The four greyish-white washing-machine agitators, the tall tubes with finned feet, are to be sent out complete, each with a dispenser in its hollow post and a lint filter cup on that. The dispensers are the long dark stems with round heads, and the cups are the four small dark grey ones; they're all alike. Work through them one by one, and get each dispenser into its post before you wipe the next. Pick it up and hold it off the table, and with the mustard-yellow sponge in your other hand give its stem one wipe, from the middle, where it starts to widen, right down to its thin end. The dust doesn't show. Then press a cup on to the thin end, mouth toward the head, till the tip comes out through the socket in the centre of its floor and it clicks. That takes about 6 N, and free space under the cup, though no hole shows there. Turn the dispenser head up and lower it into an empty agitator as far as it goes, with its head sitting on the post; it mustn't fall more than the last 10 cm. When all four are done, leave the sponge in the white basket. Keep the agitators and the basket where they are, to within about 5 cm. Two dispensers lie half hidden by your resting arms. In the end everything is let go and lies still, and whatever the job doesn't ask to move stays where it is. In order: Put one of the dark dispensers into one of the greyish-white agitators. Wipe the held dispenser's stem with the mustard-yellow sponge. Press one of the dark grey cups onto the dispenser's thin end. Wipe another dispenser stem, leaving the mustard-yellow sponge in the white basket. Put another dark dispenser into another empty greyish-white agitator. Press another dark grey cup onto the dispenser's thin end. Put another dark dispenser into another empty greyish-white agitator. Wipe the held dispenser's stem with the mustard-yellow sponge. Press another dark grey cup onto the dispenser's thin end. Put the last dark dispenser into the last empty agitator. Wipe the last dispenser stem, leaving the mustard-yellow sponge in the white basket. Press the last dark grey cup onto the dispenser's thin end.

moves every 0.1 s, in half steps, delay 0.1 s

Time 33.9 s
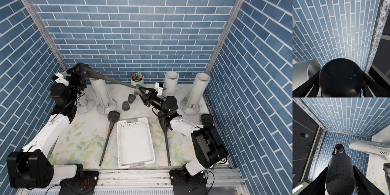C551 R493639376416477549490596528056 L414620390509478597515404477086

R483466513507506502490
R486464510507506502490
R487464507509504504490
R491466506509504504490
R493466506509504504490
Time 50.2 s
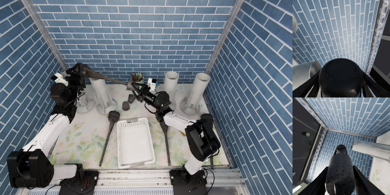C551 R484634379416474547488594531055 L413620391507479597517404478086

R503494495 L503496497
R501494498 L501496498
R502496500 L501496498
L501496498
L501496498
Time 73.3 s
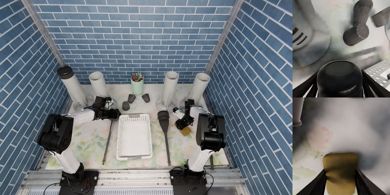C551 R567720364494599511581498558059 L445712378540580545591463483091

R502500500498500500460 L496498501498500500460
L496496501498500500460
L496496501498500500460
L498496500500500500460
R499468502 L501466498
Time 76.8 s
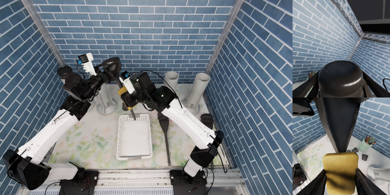C551 R477624359445560558570496571059 L462595377554470579565456438087

R480474519509502512490 L501468479511506493490
R482478517509500510490 L503472481507506494490
R482482517509500510490 L504480483505506497490
R482488517506500509490 L505488486501506498490
R483492515506500507490 L507492486501506498490
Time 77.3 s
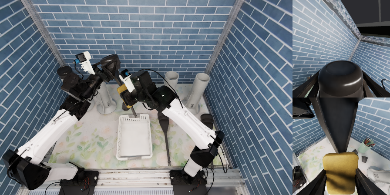C551 R477622359443557559571496571059 L461591376553466578565458437087

R483494513506500507490 L507494488500506498490
R484494512505500505490 L507496488500506498490
R484496512503500505490 L507496488500508498490
R485496514503500505490 L509498487500508498490
R485496514503500505490 L509498487500508498490
R494510500499500502490 L509498487498508499490
R501522487493500498490 L507498488498506499490
R506542482493502498490 L507498488498506499490
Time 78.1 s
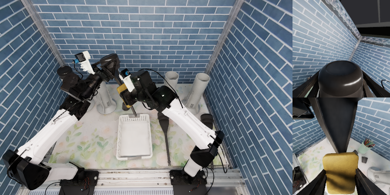C551 R477622359443557560571497571059 L461591376553465577565458437087

R514560480493502496490 L508498490500506498490
R517574477495502495490 L505494488
R515580476495500495490 L498490492
R515586478494500493490 L493490496
R515588478494500493490 L493490496
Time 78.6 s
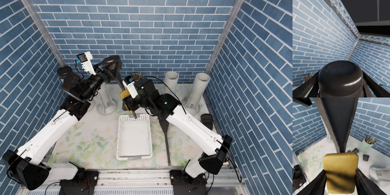C551 R480630355442555560571498571059 L463592375556467576563457435087

R515590478494500491490 L493492498
R517594477492502492490 L494494500
R518598475491502490490 L494496501
R520604472491502488490 L494496501
R522606472488500486490 L494496501
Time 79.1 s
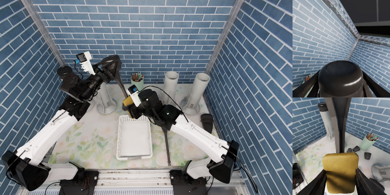C551 R484640352441553561571499570059 L462591375556466576563458435087

R522606472488500486490 L494496501
R524606471488500486490 L494496501
R523608469488500486490 L497498503
R525608467488500486490 L497498503
R525606467488500486490 L497500503
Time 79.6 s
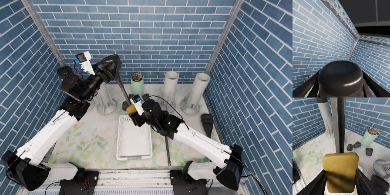C551 R487652348441553561571499570059 L462590374556465575563459434087

R528602464491500488490 L499504502
R530592464491500490490 L499508504
R535582458493500489490 L500510506
R541576457491500490490 L500510506
R546566454494500491490 L500512508494500501490
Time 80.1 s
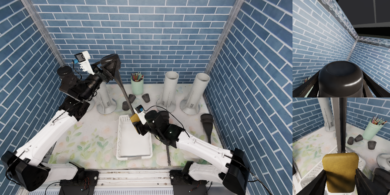C551 R492667342443557559571498571059 L462588373555462574562459433086

R546550454497502495490 L503518512493500504490
R531514468 L505534521494494516490
R515484486506502507490 L506544533493490522490
R506474499506504509490 L506546533493490522490
R504480501506504507490 L506542532495492522490
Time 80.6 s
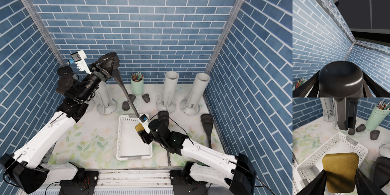C551 R497675336445563556570498571059 L462586371555460573556453432086

R504480501506504507490 L506532523498492517490
R504482501505502505490 L503518512501494514490
R504484501505502505490 L499502502504496507490
R502488500 L496496499505498503490
R500494500 L496494499
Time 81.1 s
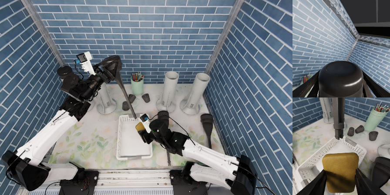C551 R498673336445560558571498570059 L463591374556466575562457434086

L496494499
L498494499
L497494497
L499494496
L499494496
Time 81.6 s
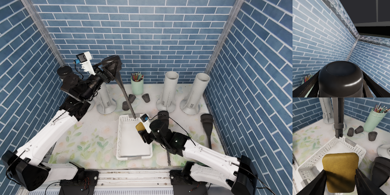C551 R498673336445560558571497570059 L463591374556466575562457434086

L500496498
hold
hold
hold
hold
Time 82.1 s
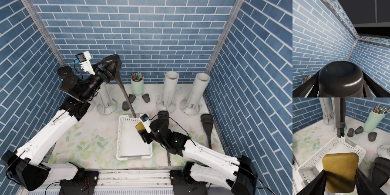C551 R498673336445560558571498570059 L463590374556464575562458434086

hold
R502498493491504498490 L479496530499490496490
R505492488484508494490 L459490560500480494490
R497502495470518489490 L441484593501472489490
R487512505459526483490 L430482608503466487490
R478538512447534476490 L426480609504464484490
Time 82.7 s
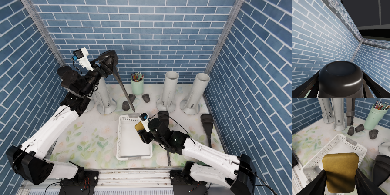C551 R496671336449566555575503566059 L455589386546463581568456441086

R478558510439540472490 L425476603506464484490
R481560505437546470490 L434474584507470486490
R485554499437550468490 L441474570507474488490
R494546493436552466490 L463482540506482490490
R499540486438552464490 L482486519504490493490
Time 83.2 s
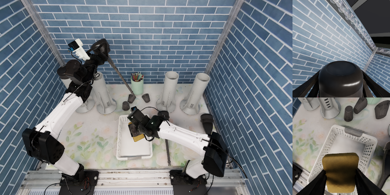C551 R486681342472589537590511542059 L442587403527458587575452454086

R506554476435552461490 L495492505
R513570470434552457490 L499494502
R527610467445542462490 L500496502
R537642466457532467490 L503496503
R541640467471520476490 L503498503
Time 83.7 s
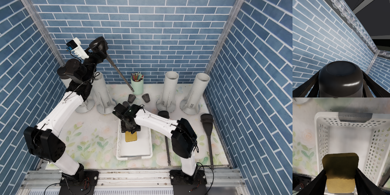C551 R483697341495599512599503515059 L441586403524456587575451455086

R528628481482512486490 L503500503
R515598492490508494490 L505504503
R506578500493506498490 L505504503
R507548502495504497490 L502504501
R508530500495502495490
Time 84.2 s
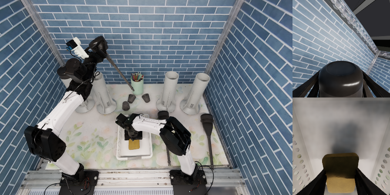C551 R485715338499600508599500510059 L441586404523456587575451455086

R516518496494502493490
R519516493492502492490
R523516492491502490490
R524516490491502490490
R524516490491502490490
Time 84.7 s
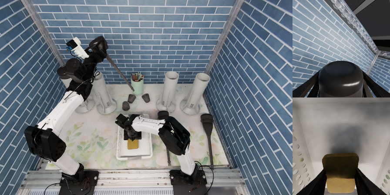C551 R484716339498600508600501510059 L441586404523456587575451455086

R522512490491502490490
R517508492494500493490
R509502494
hold
hold
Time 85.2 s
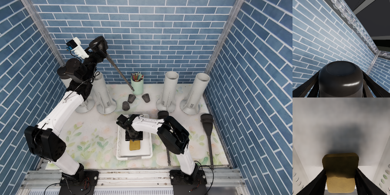C551 R487718338502600505600497509059 L441586404523456587575451455086

hold
hold
R498498500500500500528
R498498500500500500528
R498496500500500502524
